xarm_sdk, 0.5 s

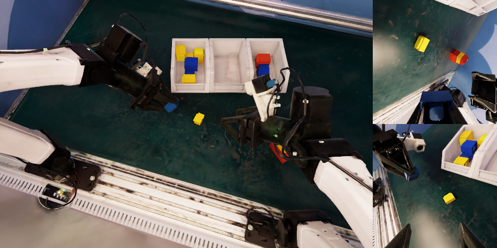R 216 -106 152, 30 82 -49, 75 -52 -40, 58. L 227 64 124, 6 -79 -61, 41 -54 74, 31. Camera -87 -78 699, 42 13 -90, 28 -96 -1
right.set_servo_cartesian([216.0, -106.2, 151.8, -140.7, -50.3, 23.4])
right.set_gripper_position(505)
left.set_servo_cartesian([226.7, 63.9, 124.2, 129.5, 16.9, 17.8])
left.set_gripper_position(272)

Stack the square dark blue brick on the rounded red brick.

right.set_servo_cartesian([223.2, -47.9, 189.7, -99.6, -64.9, -11.8])
right.set_gripper_position(503)
left.set_servo_cartesian([244.9, 40.5, 180.5, 104.8, 21.7, 4.4])
left.set_gripper_position(0)
